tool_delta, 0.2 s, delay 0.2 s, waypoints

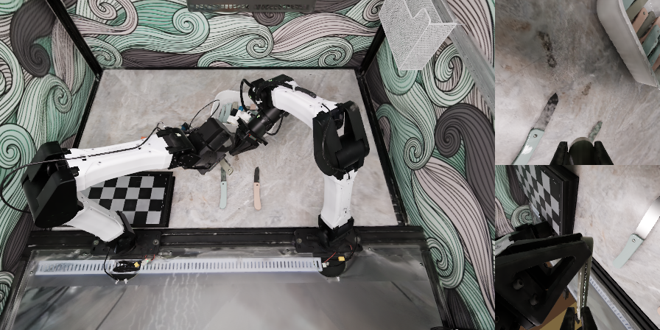R -32 688 408, -68 57 -47, 59 80 11, 6. L -84 722 414, 21 85 48, 71 -47 53, 21. Camera 847, 1 88 47, 100 -1 0

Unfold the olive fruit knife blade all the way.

R493495506504497502499 L510504490496504495479
